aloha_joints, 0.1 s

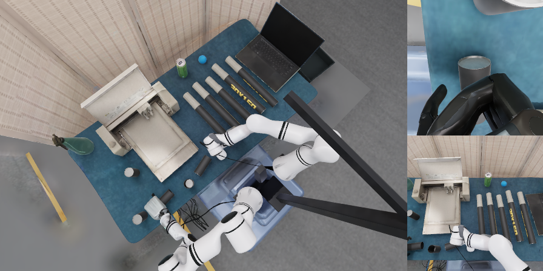R joints 105 -117 39 -46 85 101 -12, 292 -43 53, 47 36 -81, 0 -91 -41, 91, tips -29 75 133, -36 154 138, -36 83 85, -46 84 66, -63 80 59. L joints -8 -68 4 -96 65 67 26, 245 454 50, 1 -17 -99, 100 9 0, 87, tips 9 76 133, 20 152 143, 23 80 81, 36 84 68, 53 80 60. Camera 188 199 1258, 15 -13 -98, -65 -76 0
[-0.141, -1.178, 0.070, -1.682, 1.135, 1.171, 0.446, 0.92, 0.009, 0.076, 0.133, 0.020, 0.152, 0.143, 0.023, 0.080, 0.081, 0.036, 0.084, 0.068, 0.053, 0.080, 0.060, 1.831, -2.035, 0.688, -0.796, 1.479, 1.757, -0.217, 0.92, -0.029, 0.075, 0.133, -0.036, 0.154, 0.138, -0.036, 0.083, 0.085, -0.046, 0.084, 0.066, -0.063, 0.080, 0.059]

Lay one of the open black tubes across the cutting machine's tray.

[-0.141, -1.178, 0.070, -1.682, 1.135, 1.171, 0.446, 0.89, 0.009, 0.076, 0.133, 0.020, 0.152, 0.143, 0.023, 0.080, 0.081, 0.036, 0.084, 0.068, 0.053, 0.080, 0.060, 1.844, -2.048, 0.647, -0.763, 1.504, 1.728, -0.231, 0.89, -0.029, 0.075, 0.133, -0.036, 0.155, 0.138, -0.036, 0.083, 0.085, -0.046, 0.084, 0.066, -0.063, 0.080, 0.059]
